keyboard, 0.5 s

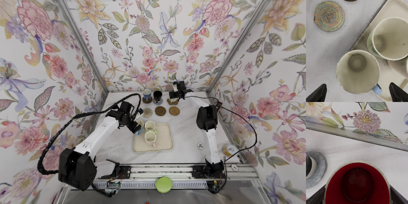R 207 697 680, -16 73 66, 97 0 24, 84. L -127 660 340, 32 91 27, 67 -1 -74, 94. Camera 793, 0 77 64, 100 0 0

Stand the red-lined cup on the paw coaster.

R> d2 f7 x23 L> d5 f9 w4
